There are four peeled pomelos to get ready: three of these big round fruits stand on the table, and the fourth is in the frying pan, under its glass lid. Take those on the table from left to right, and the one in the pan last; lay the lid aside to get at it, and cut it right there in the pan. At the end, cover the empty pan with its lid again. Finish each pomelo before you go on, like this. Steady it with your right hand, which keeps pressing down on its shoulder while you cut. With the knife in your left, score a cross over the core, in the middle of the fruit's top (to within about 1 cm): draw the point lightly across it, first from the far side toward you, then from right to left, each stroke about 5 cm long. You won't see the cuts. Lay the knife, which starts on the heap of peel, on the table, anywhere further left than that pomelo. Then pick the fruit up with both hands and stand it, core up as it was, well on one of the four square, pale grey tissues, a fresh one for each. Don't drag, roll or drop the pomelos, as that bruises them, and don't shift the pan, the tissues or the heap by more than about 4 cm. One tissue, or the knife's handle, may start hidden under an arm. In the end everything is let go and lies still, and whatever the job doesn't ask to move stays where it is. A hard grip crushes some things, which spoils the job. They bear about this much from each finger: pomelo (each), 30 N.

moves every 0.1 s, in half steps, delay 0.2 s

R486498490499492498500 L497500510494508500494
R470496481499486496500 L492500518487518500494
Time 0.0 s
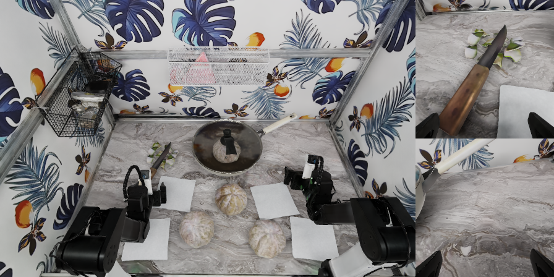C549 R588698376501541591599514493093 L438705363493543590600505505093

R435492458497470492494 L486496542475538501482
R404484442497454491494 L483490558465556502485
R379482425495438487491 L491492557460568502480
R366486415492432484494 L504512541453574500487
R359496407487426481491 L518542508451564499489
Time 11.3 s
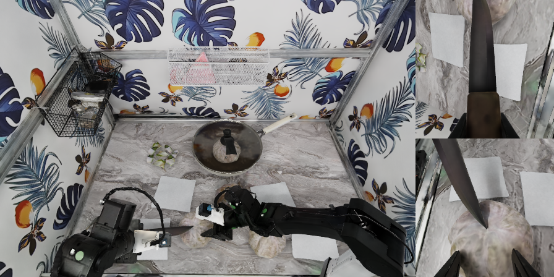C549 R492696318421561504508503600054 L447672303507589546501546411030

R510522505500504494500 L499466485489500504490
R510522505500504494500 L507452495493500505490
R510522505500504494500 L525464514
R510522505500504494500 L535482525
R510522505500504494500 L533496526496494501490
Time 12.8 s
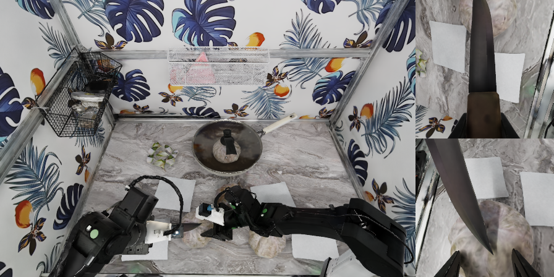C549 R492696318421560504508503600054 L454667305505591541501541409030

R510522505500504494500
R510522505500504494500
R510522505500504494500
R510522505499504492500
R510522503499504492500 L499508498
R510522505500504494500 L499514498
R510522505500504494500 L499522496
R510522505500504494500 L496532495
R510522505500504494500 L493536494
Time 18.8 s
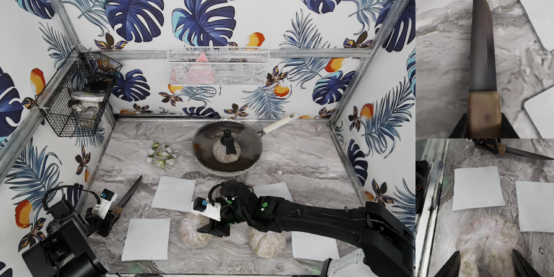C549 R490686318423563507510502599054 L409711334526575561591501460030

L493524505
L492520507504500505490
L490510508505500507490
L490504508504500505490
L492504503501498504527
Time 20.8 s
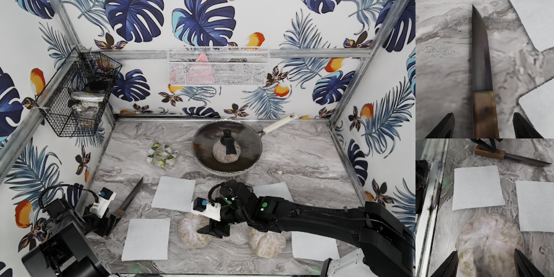C549 R490687317423564507511502599062 L410706333529575559588502453065

R577570506539522496514 L652508456465598485508
R546564521537520501500 L648496452470600488500
R507544536530514506500 L645470448475600490500
R491534533522510507500 L643452443478600491500
R488514526515506507500 L632436443480594492511
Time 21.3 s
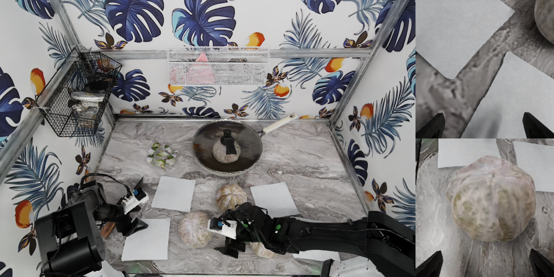C549 R505704315430568522518487597092 L439709330560579516546483413082

R493498515512504508500 L619430441483586494511
R499494509508504505500 L590460443483564495506
R504498505506502504500 L568492447484544497500
R508502504 L539518456485522499500
R509504501 L523526470487510500500
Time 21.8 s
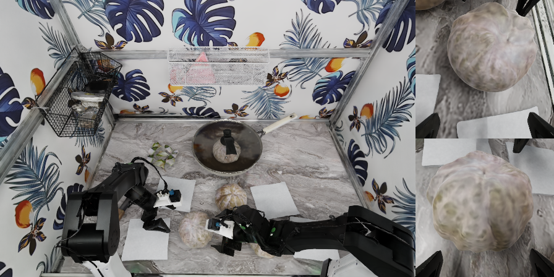C549 R502707318429565527520482596092 L466702325560576477491478403092

R509506501 L509518479492504501500
R507502502 L507506489
R503498503 L505496490
R501496502 L503494490
L504494488494500500500
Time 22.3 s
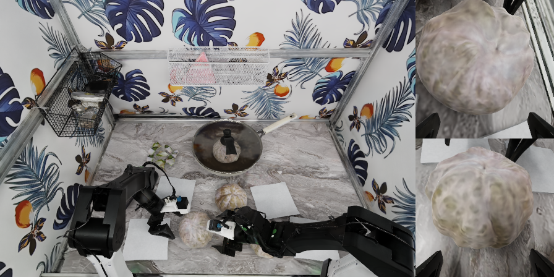C549 R503707318429564528521481596092 L469706322558576470484475405092

L503494486494500500500
L501494487494500500500
L500494489494500500500
L501492491
L500494494
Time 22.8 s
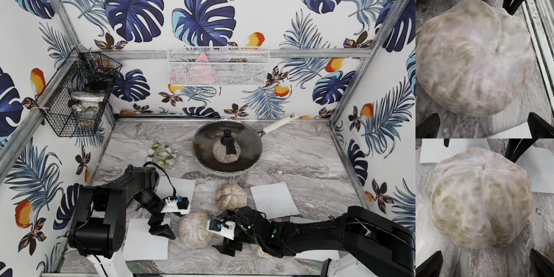C549 R503707318429564529521481596092 L470706321558576469484474405092

L501496497
hold
hold
hold
hold
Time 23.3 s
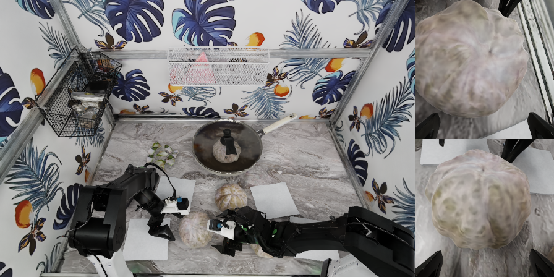C549 R503707318428563529521480596092 L470706320558575467484471406092

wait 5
R486516503 L513514501
R472532504 L526532501
R463536505 L530538500
R458528507 L528542500
R455500510505502507500 L525532497
R459496511504502505500 L524526495
R448468509506498517500 L533510496496498489500
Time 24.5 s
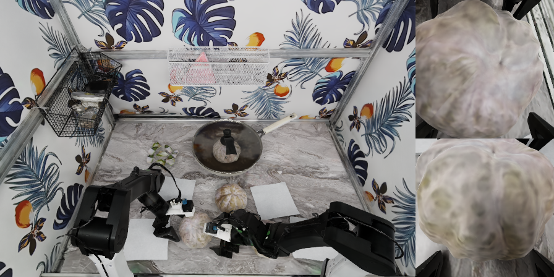C549 R501713318430566528520481596092 L473709320557576469483474405092

R431440509509494529500 L543500495496498482500
R426420508509492537496 L544492492494498477496
R417402507512490543500 L551486494494498472500
R413376502512486543495 L543452488491494471495
R411350495512480543507 L535420485489490470507
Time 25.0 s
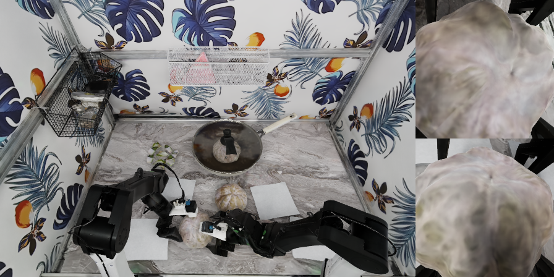C549 R497712319429563529521479596092 L475710321557576470484474405093

R394312490514468544500 L517386483491482469500
R377276486516458549500 L500354483495476468500
R346288482518442549500 L471368479499464468500
R326318475515430548500 L450400474501458468500
R314356464512420545500 L434438471502452470500
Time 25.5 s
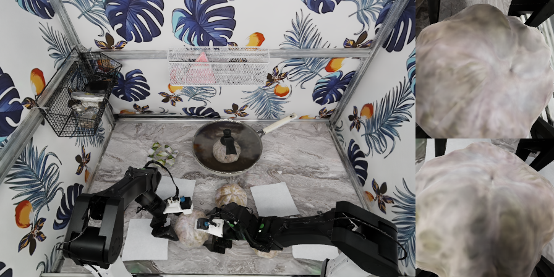C549 R492703319428565524514479597091 L471700319559576473492473404092

R311384455507416542500 L428464471502450471500
R312394448505416543500 L430474479506450475500
R316396440503414544500 L430474483508450476500
R323402437502420546500 L436492494511454477500
R331408430501424549500 L443508502513456476500
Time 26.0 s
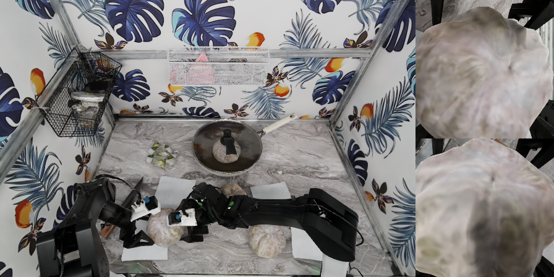C549 R471698320425566502484479597091 L450695313565576493522472406092

R362426434499440549500 L469530507511468477500
R388438439497454550500 L488548513511480479500
R411442433495462549500 L512546515509488478500
R415440431497464550500 L519540516511490479500
R417428431497466550500 L523522517511490479500
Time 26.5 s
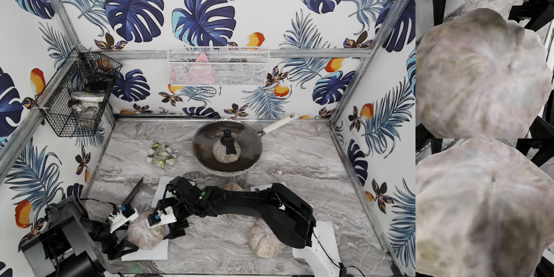C549 R453706321428567483461480590090 L434702310566575510545472415092

R421422429497466550500 L527512516511492479500
R438446442493474539500 L521510509507496485500
R457482452490480525500 L513516501505500490500
R480488480492488518500 L497518491501502497500
R505494507493496509500 L480516480497504503500
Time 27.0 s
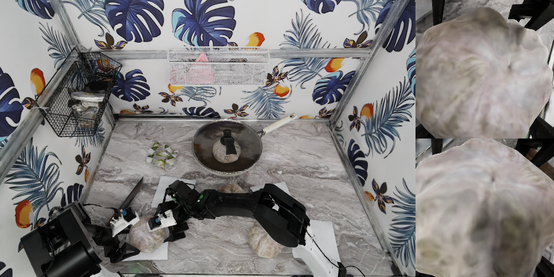C549 R452711321428567482459480589090 L433708310566574511546472416092

R511494507494496507514 L477510479497504503514
R517492506492498503500 L478504476496506501500
R518482508495496504500 L476488477498506501500
R519468510 L474476476
R513468506497496503500 L481480477
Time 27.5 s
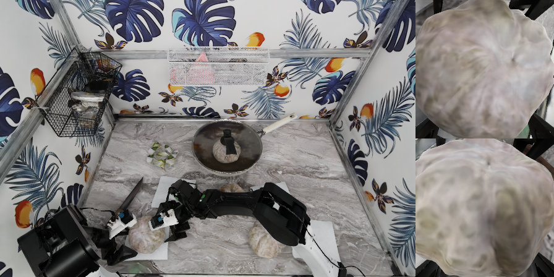C549 R453712322427565481459481589092 L431709308566575512546473416092

R509474497497496503500 L492490479496506500500
R505484490496494501500 L501498480496506500500
R504492488496494500500 L500500483
R504494488494494500500 L499500485
R502492489494496500500 L499502485
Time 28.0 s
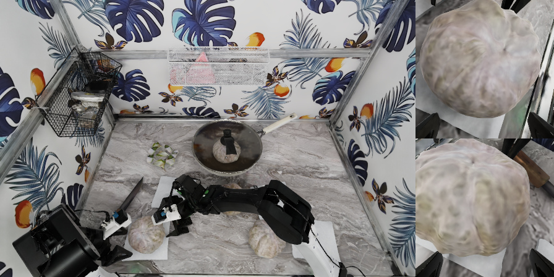C549 R455709325426565482461479590092 L428706307566574512546473415092

R501492491496496501500 L500502487
R500490494 L499500492
R499490496 L500500496
R499492498
R498494501
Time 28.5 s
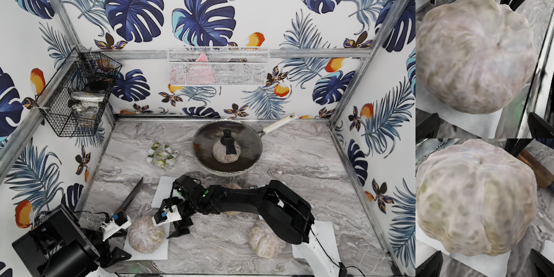C549 R456709324426565479459482589092 L428706306566575510545472415092

hold
hold
hold
R508484504 L499482503
R516466509 L497466503
R545438518498504501500 L488440515503494501500
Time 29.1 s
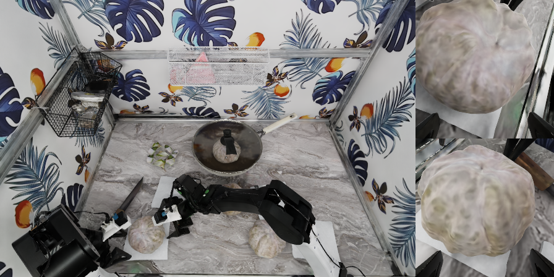C549 R456708323426564479459481589092 L428706305566575509544472415092

R574420526496508500500 L479424525505488502500
R618436537490520497495 L464448545511468507495
R646464542486528492495 L453480564517448506495
R662494540481534490494 L440516586524430508494
R662502540479536491494 L425536609533416513494
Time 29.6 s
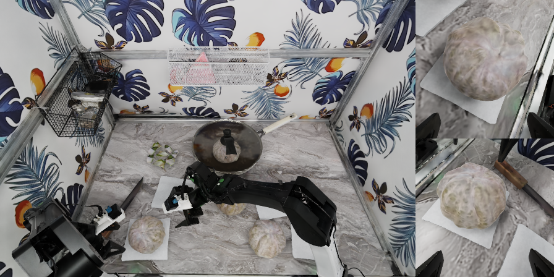C549 R468693329423562484465480592089 L424697309561577517551477417090

R659500539478538491494 L420540613535418515494
R658494540478538493494 L414532615539422518494
R655492539476536494494 L420516602535440515494
R656498534476536494494 L433504589531454514494
R639504523476530492494 L451490569527470509494
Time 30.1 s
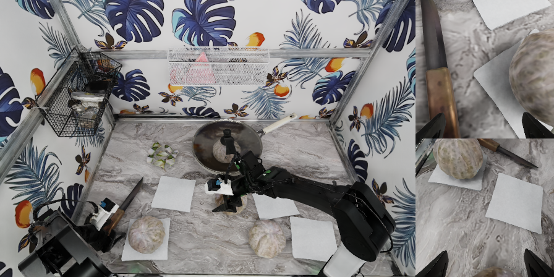C549 R499689339423564498487488598080 L416704319543578545581489443080

R620510513476524494494 L468484552522484507494
R586514502479514495494 L480482537518492504494
R561518492481508494494 L486482531517496505494
R532520484485502495494 L489484528514498503494
R513516483489498498494 L493484526514498503494
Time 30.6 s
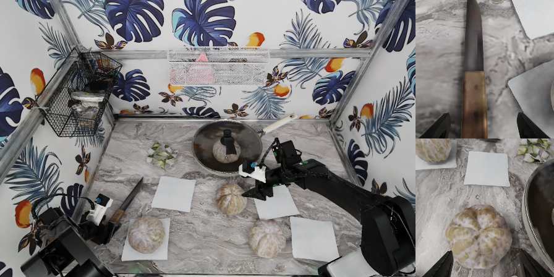C549 R529684349425565512513497599068 L408707326529577558591496459069

R503514486491498499494 L493488522511500502494
R502514489491498499494 L495490517510500503494
R500514489493498498494 L497494510505500502495
R501514491493498498494 L500498504
R500512494494498500495
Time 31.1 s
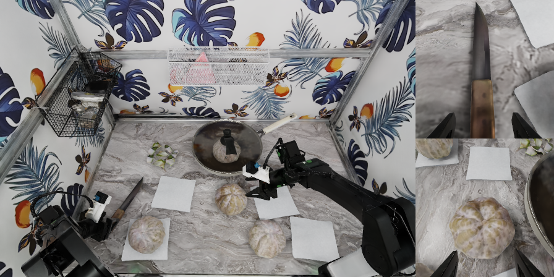C549 R531685348426566510514500599059 L407705329527574562592499460059

R500512496
R500512496
R501512497
R502512499
R501508502
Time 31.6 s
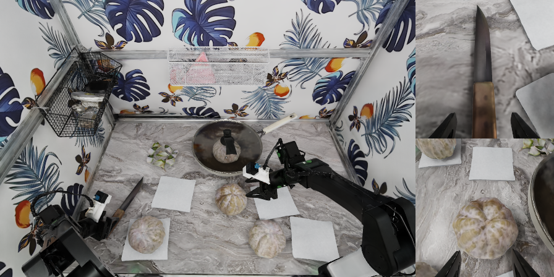C549 R531685347425566508512502599053 L407705330527573563592501460057

R501504502
hold
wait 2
L501518502
L505534507
L505550513
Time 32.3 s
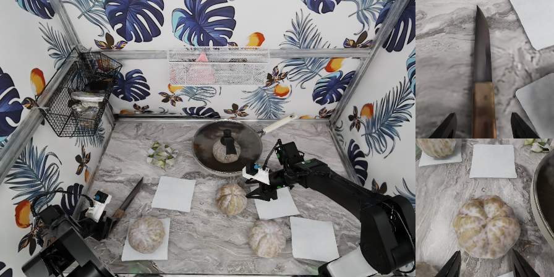C549 R531686347426567507512503599053 L407705330527573563592501460057

L503562520
L496552523
L491538527
L485520523502496506489
L484514514500496504489
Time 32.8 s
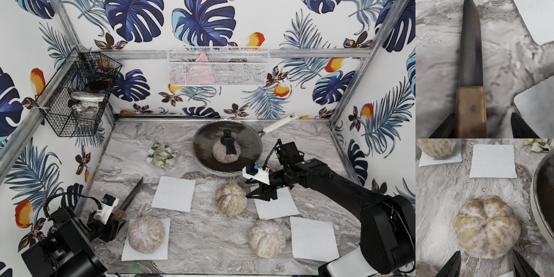C549 R531687347426567507512503599053 L411713331530573562591498458057

L487512505499496503494
L488512502
L489512500
L491514499
L491510499496496501460
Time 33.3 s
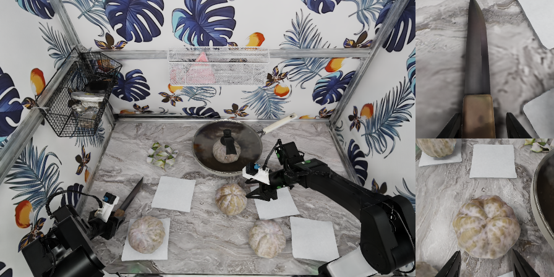C549 R531687347426567507512503599053 L410714334529572563591500459047

L494506500497498503460
L496502500499498503471
L496502500499498503471
L497502497498500501471
L499502498
